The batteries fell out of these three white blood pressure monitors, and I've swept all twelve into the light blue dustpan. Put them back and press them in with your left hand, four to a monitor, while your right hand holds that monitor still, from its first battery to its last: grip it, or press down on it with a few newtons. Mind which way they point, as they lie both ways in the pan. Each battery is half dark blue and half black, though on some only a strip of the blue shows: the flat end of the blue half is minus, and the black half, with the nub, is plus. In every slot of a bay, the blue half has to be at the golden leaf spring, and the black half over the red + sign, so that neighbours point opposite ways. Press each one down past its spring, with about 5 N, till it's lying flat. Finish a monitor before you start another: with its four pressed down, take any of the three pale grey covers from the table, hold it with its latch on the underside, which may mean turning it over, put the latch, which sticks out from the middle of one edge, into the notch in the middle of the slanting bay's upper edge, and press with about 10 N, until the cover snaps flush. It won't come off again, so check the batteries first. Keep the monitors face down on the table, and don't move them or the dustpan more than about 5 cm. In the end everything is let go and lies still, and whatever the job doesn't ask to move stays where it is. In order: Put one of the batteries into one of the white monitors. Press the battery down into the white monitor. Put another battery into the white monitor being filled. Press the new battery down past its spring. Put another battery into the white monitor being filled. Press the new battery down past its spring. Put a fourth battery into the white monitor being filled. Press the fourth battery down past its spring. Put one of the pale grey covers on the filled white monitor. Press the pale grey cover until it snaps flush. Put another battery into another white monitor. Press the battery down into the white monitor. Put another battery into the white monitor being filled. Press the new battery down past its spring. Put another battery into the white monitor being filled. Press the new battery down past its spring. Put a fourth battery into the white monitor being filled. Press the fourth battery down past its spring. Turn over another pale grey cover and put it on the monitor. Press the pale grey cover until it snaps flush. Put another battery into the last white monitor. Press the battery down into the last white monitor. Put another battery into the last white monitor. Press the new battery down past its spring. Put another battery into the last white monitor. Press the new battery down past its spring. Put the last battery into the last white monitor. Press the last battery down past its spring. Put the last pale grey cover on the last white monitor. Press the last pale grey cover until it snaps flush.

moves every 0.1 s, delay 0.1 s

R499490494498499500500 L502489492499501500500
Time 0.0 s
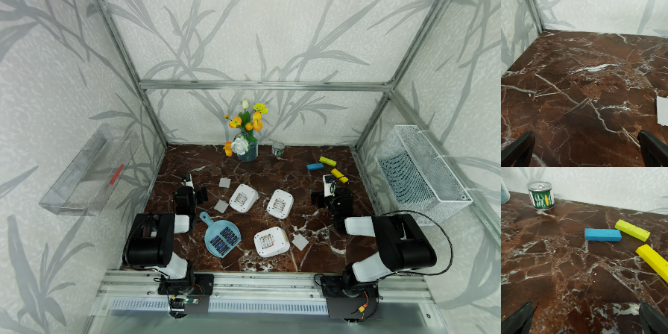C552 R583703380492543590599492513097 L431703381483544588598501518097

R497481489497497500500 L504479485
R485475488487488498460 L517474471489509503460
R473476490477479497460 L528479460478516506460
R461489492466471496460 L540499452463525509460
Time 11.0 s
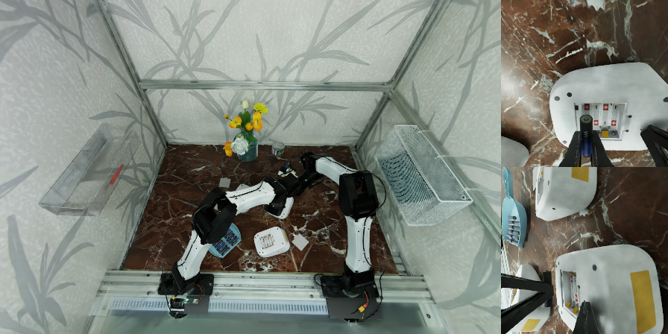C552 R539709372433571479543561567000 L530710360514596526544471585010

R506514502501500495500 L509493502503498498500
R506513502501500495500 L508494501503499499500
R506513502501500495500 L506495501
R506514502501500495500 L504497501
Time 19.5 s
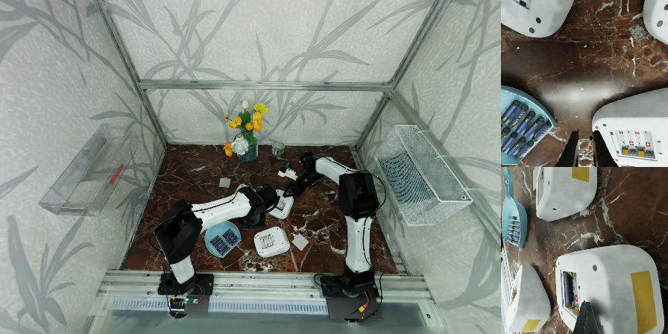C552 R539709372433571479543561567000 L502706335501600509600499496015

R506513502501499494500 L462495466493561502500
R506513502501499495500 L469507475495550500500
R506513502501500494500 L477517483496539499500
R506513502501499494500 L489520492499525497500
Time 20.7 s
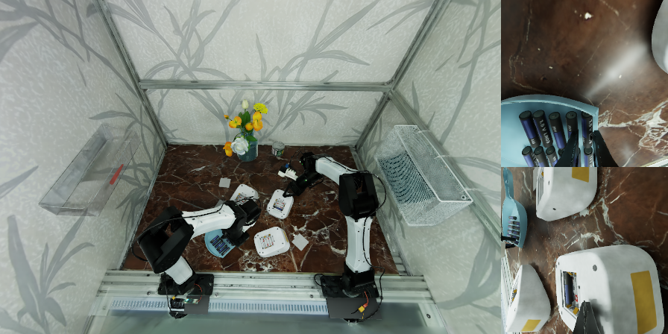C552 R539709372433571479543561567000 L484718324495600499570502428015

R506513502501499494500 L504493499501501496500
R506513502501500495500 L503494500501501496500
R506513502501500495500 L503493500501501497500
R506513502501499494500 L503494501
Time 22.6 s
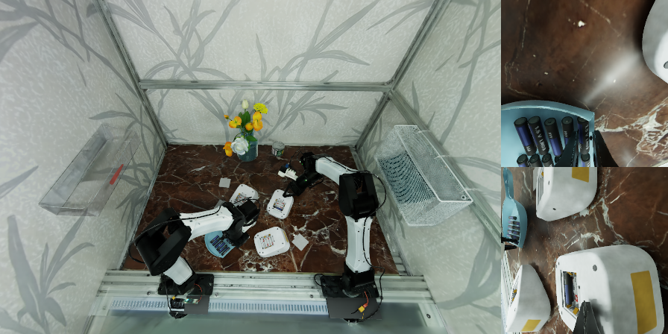C552 R539709372433571479543561567000 L485719324500600500569500428015

R506513502501499494500 L498504499
R506513502501499494500 L499502500
R506513502501499495500
R506513502501499495500
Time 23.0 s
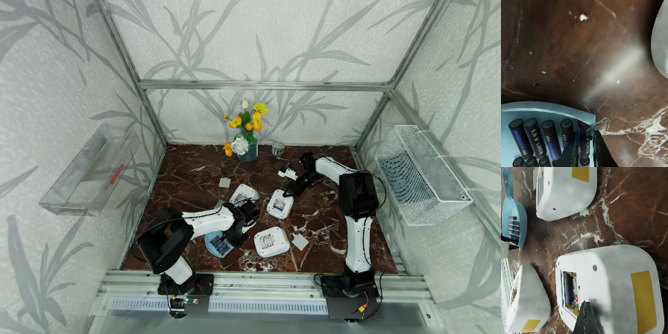C552 R539709372433571479543561567000 L484721324499600499570500429015

R506513502501499495500
R506513502501499495500
R506513502501500494500 L500500500500500500485
R506513502501500495500 L500500499500500500485
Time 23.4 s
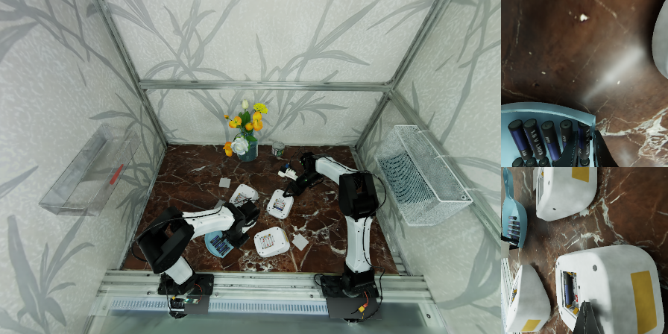C552 R539709372433571479543561567000 L484721324499600499570500429012

R506513502501499495500 L500500499500500500491
R506513502501499494500 L500500499500500500492
R506513502501499494500 L500500499500500500492
R506513502501500495500 L500486500
R506513502501500495500 L500473500
R506513502501499494500 L505452504501496499491
R506513502501499494500 L510435508503492497491
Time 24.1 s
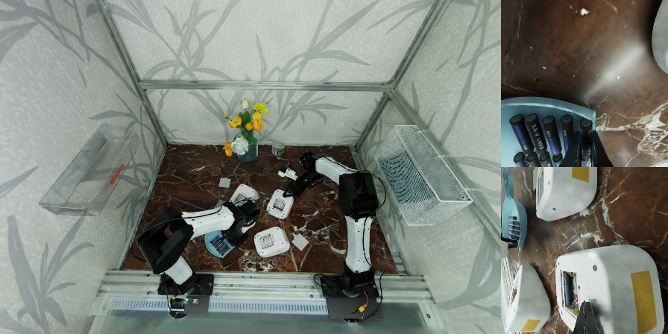C552 R539709372433571479543561567000 L484718323498600498571500429010

R506513502501499495500 L522443518505476495507
R506513502501500495500 L528460524505462495500
R506513502501500494500 L533480528503450495500
R506513502501499495500 L537492532503444494500
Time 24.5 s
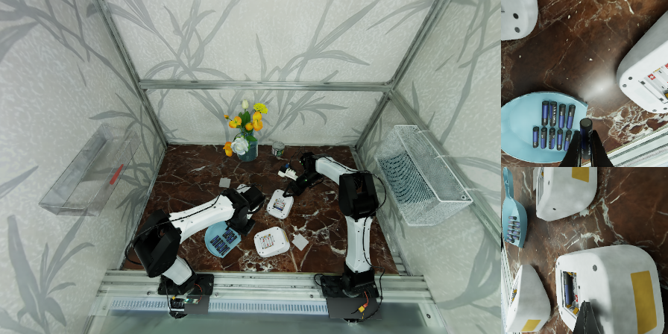C552 R539709372433571479543561567000 L492702331505600504585498448010

R506513502501499494500 L540496536505441492500
R506513502501500494500 L544495540507440489500
R506513502501500495500 L547495544508439486500
R506513502501500495500 L548496545508439485500
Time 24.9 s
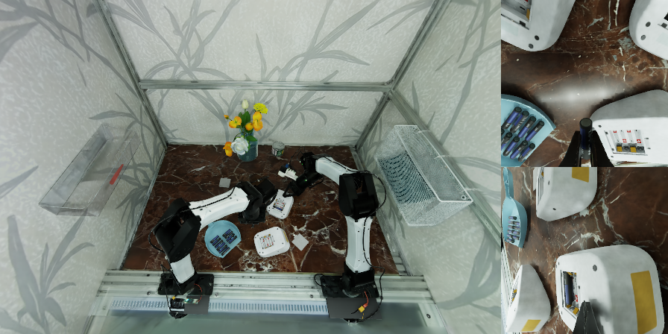C552 R539709372433571479543561567000 L504703340507599509600493501010

R506513502501499495500 L547497545507439483500
R506513502501499494500 L547498545506440482500
R506513502501499494500 L546500544505441481500
R506513502501500495500 L546502543505443481500
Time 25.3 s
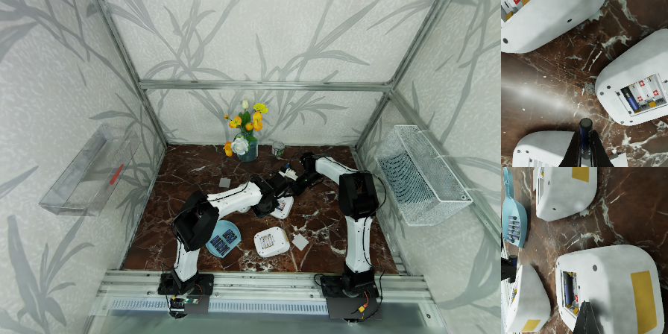C552 R539709372433571479543561567000 L518705353512598518581479554010

R506513502501499495500 L539508534505455484500
R506513502501499494500 L533513525504467488500
R506513502501500494500 L520511515504480492500
R506513502501500495500 L513506511504488495500
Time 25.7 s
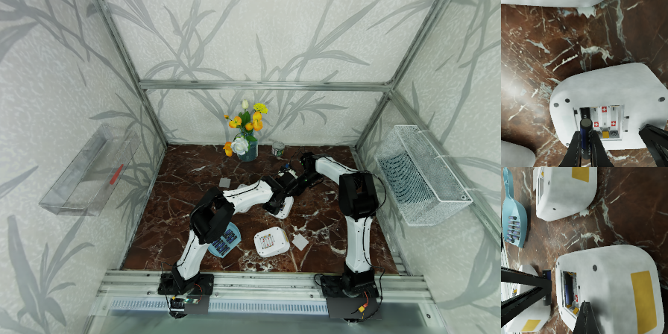C552 R539709372433571479543561567000 L529711361515596525549470582010

R506513502501499495500 L508501509505494497500
R506513502501499494500 L505502507504497499500
R506513502501499495500 L503504505503498500500
R506513502501500495500 L502506503
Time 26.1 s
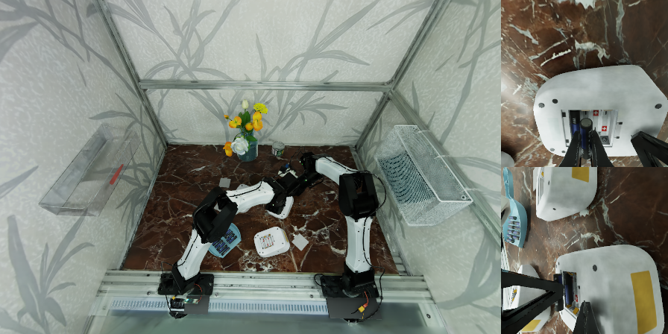C552 R539709372433571479543561567000 L531712363517594528541467585010

R506513502501499495500 L501505502
R506513502501499494500 L500505502
R506513502501500494500 L500504501
R506513502501499495500 L500504501
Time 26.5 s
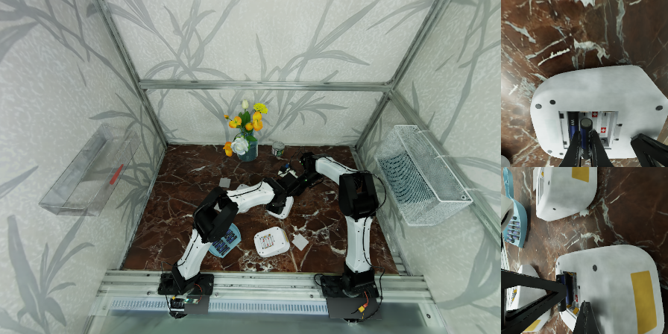C552 R539709372433571479543561567000 L531712363518594529540466585010

R506513502501499495500 L500503501
R506513502501499494500 L500503501
R506513502501499494500 L500503501
R506513502501500495500
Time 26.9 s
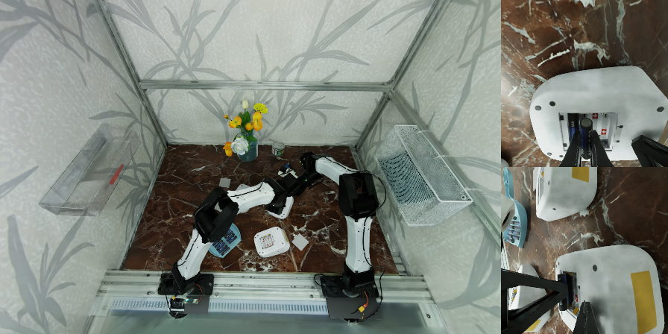C552 R539709372433571479543561567000 L531713363517594529540466585010

R506513502501500495500
R506513502501499494500
R506513502501499494500
R506513502501500495500
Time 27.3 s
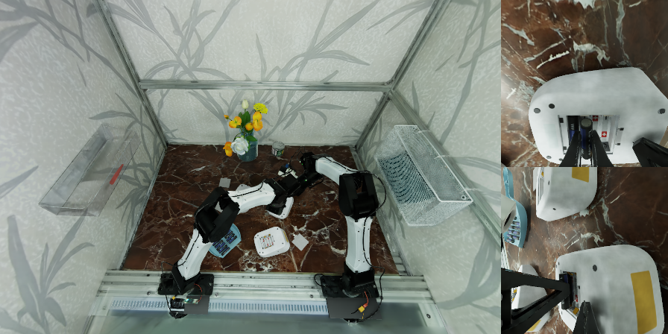C552 R539709372433571479543561567000 L531713363516594530541466585010

R506513502501500495500
R506513502501499494500 L500499500500501500514
R506513502501499495500 L500499500500501500506
R506513502501499495500
R506513502501499495500 L500499500500500500495
